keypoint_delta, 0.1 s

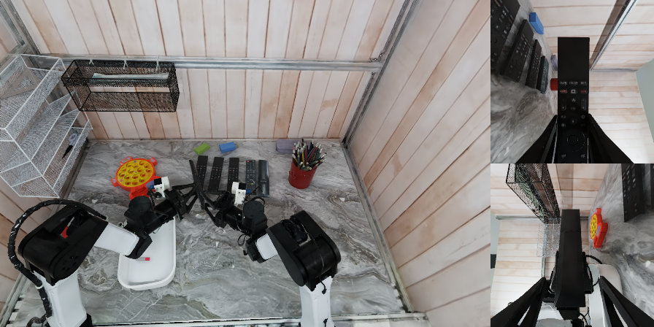R -100 736 460, -85 0 53, 0 100 0, 75. L -135 734 494, 73 0 69, 0 -100 0, 41. Camera 879, 3 77 64, 100 -3 0

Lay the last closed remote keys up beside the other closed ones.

R508499495499496499499505499 L493500494499513501499487500
